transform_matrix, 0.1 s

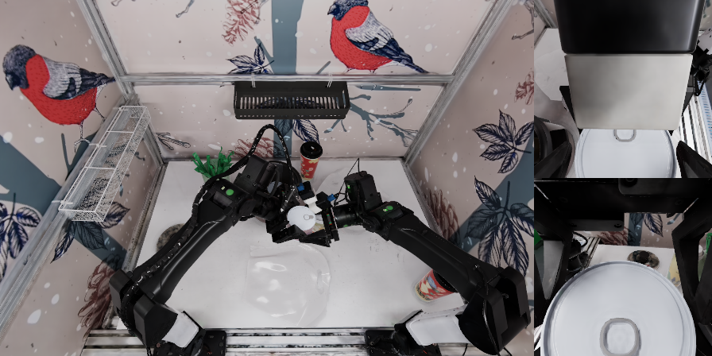R 243 -10 275, -8 94 -32, 100 8 -2, 74. L 244 2 313, 7 -76 -64, -99 -10 1, 89. Camera -105 87 908, 63 0 -77, 0 -100 0
right matrix: -0.012 0.996 -0.083 0.243 0.320 0.082 0.944 -0.010 0.947 -0.015 -0.320 0.275; gripper: 0.074
left matrix: 0.070 -0.995 0.071 0.244 -0.639 -0.100 -0.763 0.002 0.766 0.008 -0.643 0.313; gripper: 0.089

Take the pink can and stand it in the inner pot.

right gripper: 0.033
left gripper: 0.086
